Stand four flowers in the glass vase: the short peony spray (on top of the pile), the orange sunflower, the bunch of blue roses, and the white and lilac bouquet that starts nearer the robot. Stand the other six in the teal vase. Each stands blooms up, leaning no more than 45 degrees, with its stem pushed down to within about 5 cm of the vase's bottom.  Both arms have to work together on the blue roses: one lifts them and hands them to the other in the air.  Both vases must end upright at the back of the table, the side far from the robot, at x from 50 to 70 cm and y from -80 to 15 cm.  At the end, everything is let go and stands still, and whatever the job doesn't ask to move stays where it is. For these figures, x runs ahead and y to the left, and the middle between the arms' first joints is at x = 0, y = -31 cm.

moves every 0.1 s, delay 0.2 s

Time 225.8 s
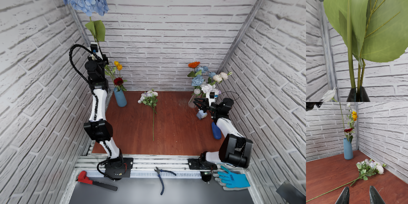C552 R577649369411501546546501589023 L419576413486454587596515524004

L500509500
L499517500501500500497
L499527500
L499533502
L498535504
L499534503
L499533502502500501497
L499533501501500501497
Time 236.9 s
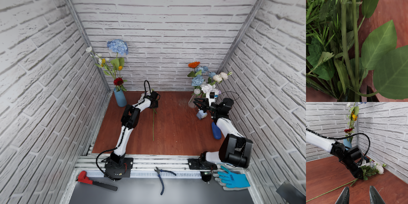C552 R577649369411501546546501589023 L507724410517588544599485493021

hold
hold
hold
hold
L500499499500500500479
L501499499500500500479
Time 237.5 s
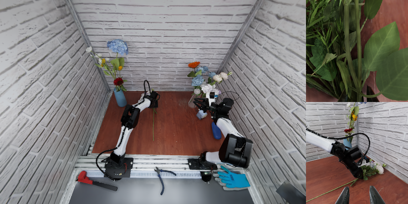C552 R577649369411501546546501589023 L506724410516588544599485493021

L500499499500500500493
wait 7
L504496499500502500497
L508492498500505500497
L512485496501506500497
L514478495502506500497
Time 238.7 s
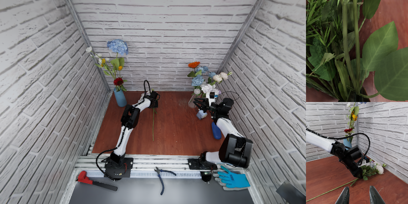C552 R577649369411501546546501589023 L507724410517588544599485492004

L516469492505505499497
L518458490507504498497
L515446487511502497497
L510441485514500497497
L503440483516497498497
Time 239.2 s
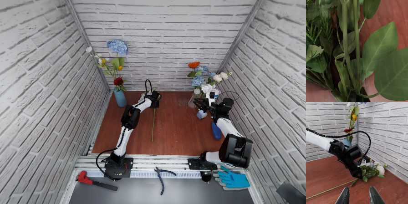C552 R577649369411501546546501589023 L510719407518588544598486487004

L501439484518495497497
L499435484521494497497
L498431483523493496497
L499446491518494496497
L501463500513495496497
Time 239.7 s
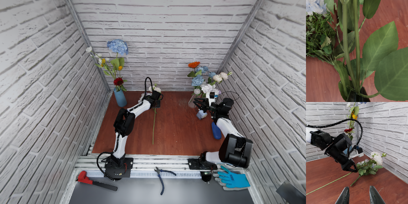C552 R577649369411501546546501589023 L511700398518580558598488486004

L500482506508496497497
L500494504504497498497
L500495503503498498497
L500495503503498498497
L500495502502499498497
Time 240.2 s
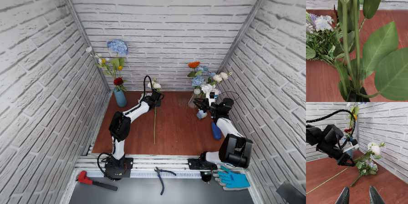C552 R577649369411501546546501589023 L511690396518572567598488487004

L500495502
L501495501
L501496500
L501496500
L500496500
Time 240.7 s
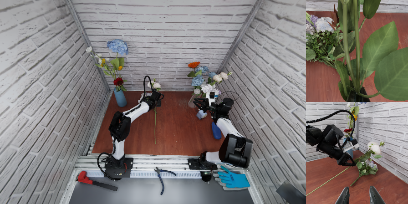C552 R577649369411501546546501589023 L511689397518571568598487488004

L500497500
L500497499
L501498499
hold
hold
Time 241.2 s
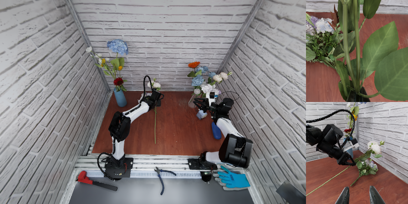C552 R577649369411501546546501589023 L511689397518570569598486488004

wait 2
L490475495509497501497
L480448490517495502497
L472425486525492502497
L471410488531491502497
L470411489532491503497
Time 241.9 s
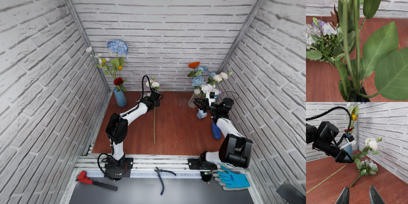C552 R577649369411501546546501589023 L507681394516565574599487490004

L469420490530490505497
L468425490529489506497
L468424490529489506497
L469421488529489506497
L469418488530489506497
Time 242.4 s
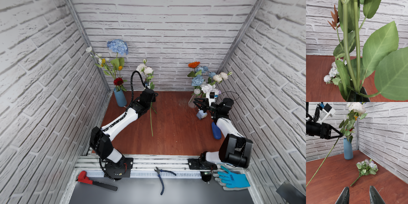C552 R577649369411501546546501589023 L495646388507531595599490496004

L470417486530489505497
L470419486530489505497
L468421487529489505497
L466422488528490506497
L457429495525491505497
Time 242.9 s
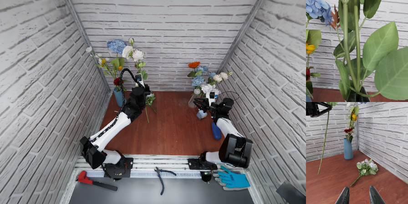C552 R577649369411501546546501589023 L483613382495493600600492505004

L449433500522493504497
L440441507519496504497
L437451512515499504497
L438460517512502504497
L442467522510505504497
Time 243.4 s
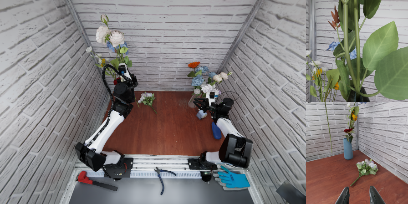C552 R577649369411501546546501589023 L459589382480466592598492519004

L446474528508508504497
L448482536505509504497
L455491541503509503497
L461494542502509503497
L473502544501509502497
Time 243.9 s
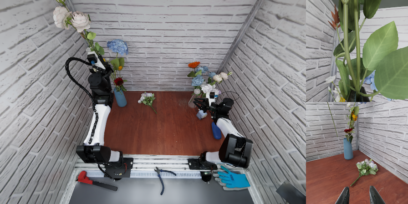C552 R577649369411501546546501589023 L427573388474452584596491525004

L480507545501508502497
L484512545500507501497
L485514546500506501497
L490511533500505501497
L496507520500504501497
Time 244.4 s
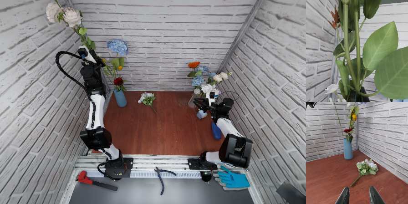C552 R577649369411501546546501589023 L414574402478450584598491520004

L501503509500503502497
L502499505501502502497
L501500506
L500500506
L500502506
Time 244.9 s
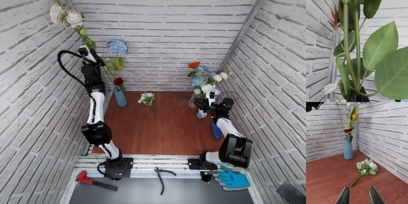C552 R577649369411501546546501589023 L412576408480451585598491518004

L499505507
L498507507
L498505504
L499502501
hold
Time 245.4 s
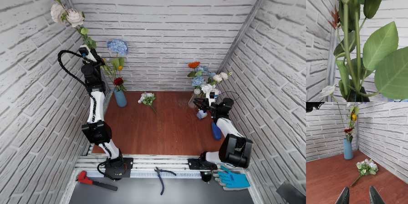C552 R577649369411501546546501589023 L412576409482450585598492516004

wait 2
L500509500
L500518501498500499497
L500528502
L500529500
L500526497500500499497
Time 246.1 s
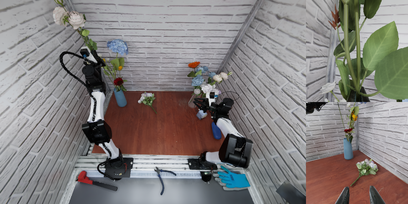C552 R577649369411501546546501589023 L412581411482452586598492517004

L500522494502500500497
L498523496501501499497
L496526500500501498497
L496527503500501497497
L496530507499501497497
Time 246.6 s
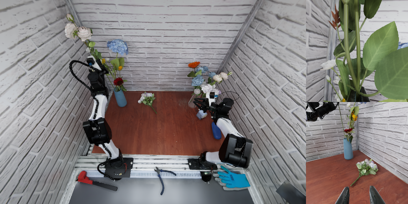C552 R577649369411501546546501589023 L410597415481458589598491517004

L498536511497501497497
L498543516495501498497
L500550520493502498497
L502552521492502498497
L505550520493502498497
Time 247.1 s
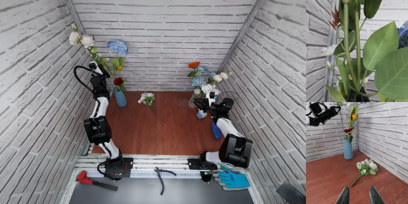C552 R577649369411501546546501589023 L409608418480462590598489517004

L506547518494502499497
L506541516495501499497
L507538515495501500497
L507534513495501500497
L507531511496501500497
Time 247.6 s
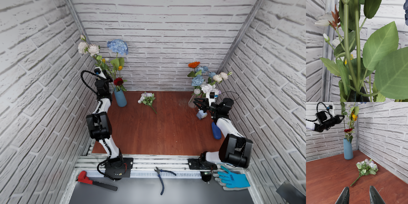C552 R577649369411501546546501589023 L408625425480471594598488517004

L505524507497500500497
L505518505
L504514503
L504511502
L504510502
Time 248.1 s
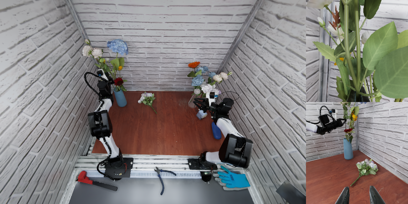C552 R577649369411501546546501589023 L409632427481474595598488516004

L504510502
L504510502
L502509502
L500504500
L498498499
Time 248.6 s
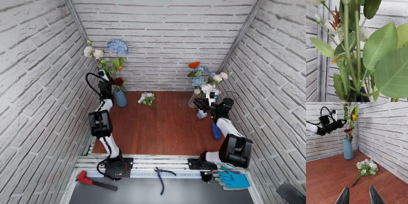C552 R577649369411501546546501589023 L411634428482475595598488516004

L499496498
L499496499
L499497499
L499497499
L499497499
L500497499
L500497499
L500497499
L500497499500500500523
L500497499500500500523
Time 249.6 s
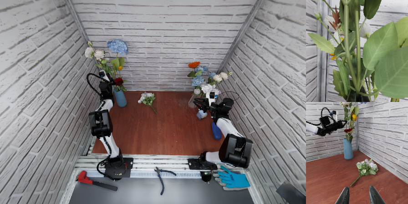C552 R577649369411501546546501589023 L411635428481476595598489516004

L500497499500500500517
L500497499
L500497499
L500497499
L500497499
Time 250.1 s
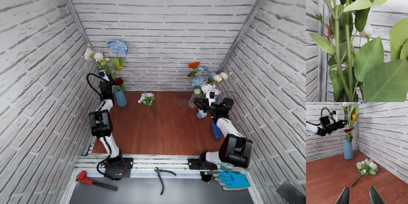C552 R577649369411501546546501589023 L411635428481476595598489517026

L501497499
L503498487499501500500
L505497475497501500500
L511501460491500499500
L517505454486501498500
L530517455477500498500
L539531459470500498500
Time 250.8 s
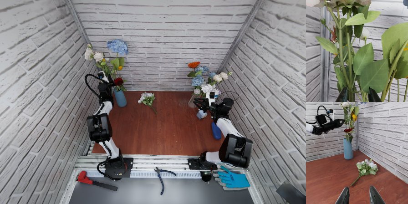C552 R577649369411501546546501589023 L413632419481479596598489517026

L555550468462500499500
L562565473456499500500
L563576474452497501500
L561575472451495503500
L556567471455493503500
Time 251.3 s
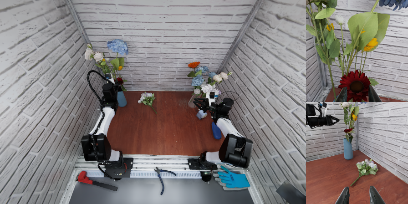C552 R577649369411501546546501589023 L435634403485507599599493515026

L552563472457491502500
L543570487461489498500
L537579499463488495500
L532585513467485491509
L533584523472484487509
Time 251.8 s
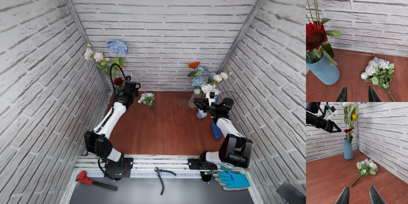C552 R577649369411501546546501589023 L463651396486551585599500515026

L535580530476483484511
L539578531477484482506
L541576531478484481508
L542575530478485481505
L535576522480487484506
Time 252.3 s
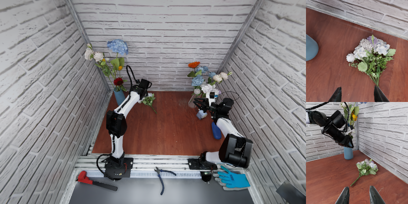C552 R577649369411501546546501589023 L478678409485576563594492532041

L529576514481490487500
L516574504483493492500
L509568502487495495500
L502551497490497498500
L500535497493497499500
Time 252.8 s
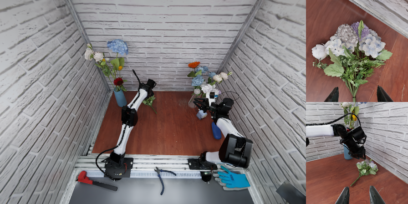C552 R577649369411501546546501589023 L490700422493587549587481545047

L500527497494498500500
L500527496495498501500
L499526496495499501500
L499526496495499501500
L498522496495499502500
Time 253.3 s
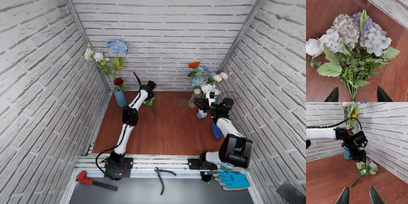C552 R577649369411501546546501589023 L491704422495588547586480547047

L499516497496499501500
L499510498
L499501498
L500495499
L500494500
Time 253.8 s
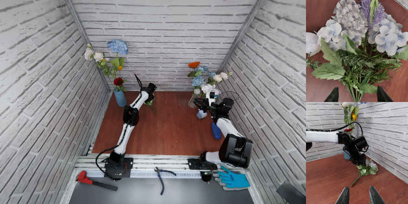C552 R577649369411501546546501589023 L491712421493590542586484549047

L500494500
L500494500
L501496501
L500497500
L500496501
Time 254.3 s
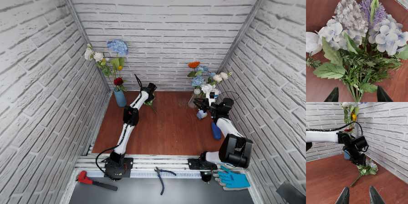C552 R577649369411501546546501589023 L491711420493590542586484549047

L500497501
L500497500
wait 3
L500508505
L499517510
L499525515
L498534518
L497537515
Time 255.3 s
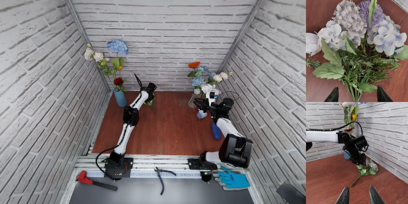C552 R577649369411501546546501589023 L491711421494590543586483549047

L496535512
L498525509
L499518509
L498515507
L498514506
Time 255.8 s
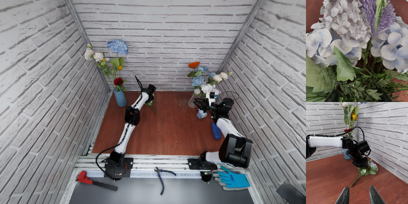C552 R577649369411501546546501589023 L491720425493590543585483550047

L497519507499501501493
L497522507499501501493
L497522506499501501495
L496520502498501502500
L497517502
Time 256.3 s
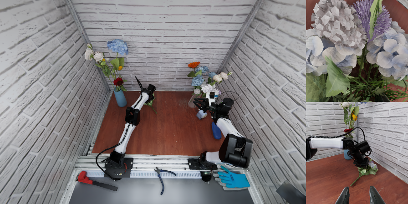C552 R577649369411501546546501589023 L491721428494589544585481549041

L497517501498501502500
L497517500498501502500
L497517501498501502500
L497515500
L497512500
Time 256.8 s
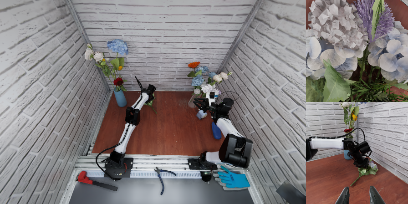C552 R577649369411501546546501589023 L491722428494589544585481549040

L498504500
hold
hold
hold
hold
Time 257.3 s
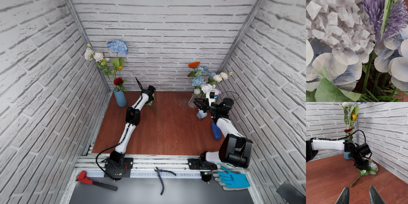C552 R577649369411501546546501589023 L490725428494590543586483548040

hold
L499500498
L499500498
L499500498
L499500498499500500460
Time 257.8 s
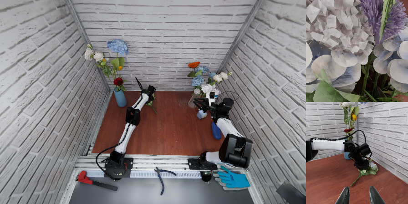C552 R577649369411501546546501589023 L490725429494590544586482548040

L500500498499500500460
L500499499500500500482
L501498500500500499494
L501498500500500499495
L501498500
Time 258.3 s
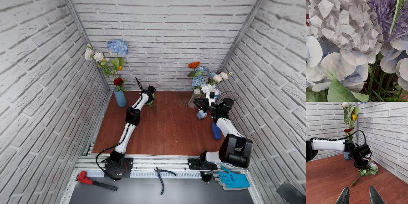C552 R577649369411501546546501589023 L490726428493590543586484549005

L501498500
L501498500
L501498500
L501498500
L501498500
L501498501
L501498501
L501498501
L501498501
L501498501
L501498501
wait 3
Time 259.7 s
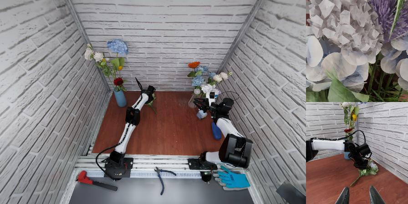C552 R577649369411501546546501589023 L490726428494590542586483549005

hold
L501490497
L502481492501500501496
L502468485504500503496
L501454480507500504496
L503439478514500506496
L507427485521500506496
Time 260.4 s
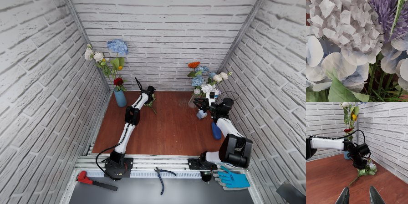C552 R577649369411501546546501589023 L489725424492592539586486549005

L507421486526499508496
L505420487528498509495
L501422484528498510496
L497422483528498510496
L486421482529499510496
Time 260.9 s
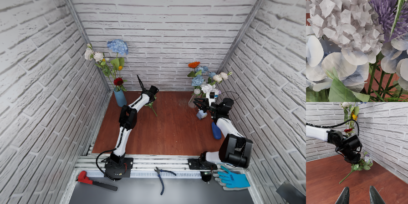C552 R577649369411501546546501589023 L491703412485583554589487544005

L477418482530500509496
L464415483532502508496
L458412484534504507496
L455413485534506507496
L452414487534506506496
